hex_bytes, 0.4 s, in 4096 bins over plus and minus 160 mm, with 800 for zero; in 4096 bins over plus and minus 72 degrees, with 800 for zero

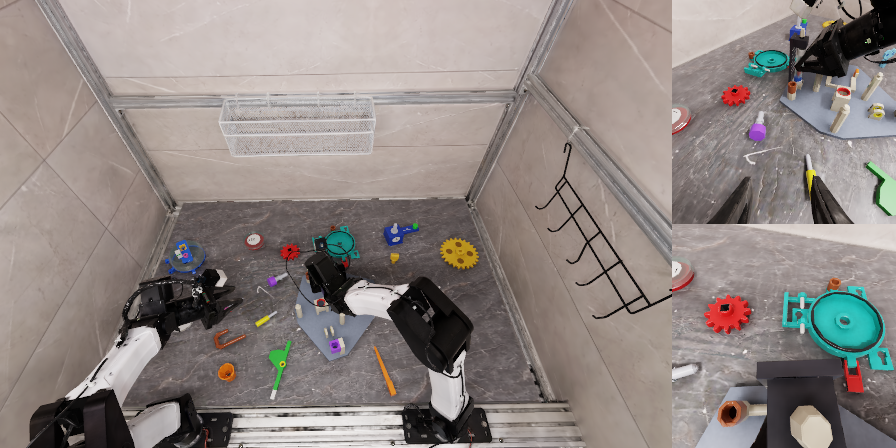R -45 824 506, -19 61 77, 97 -2 26, 17. L -276 760 383, 72 43 54, 60 0 -80, 39. Camera 896, -1 77 64, 100 1 0

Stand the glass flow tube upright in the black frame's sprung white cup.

8088018008047F87FDDAB80080080080080080091A
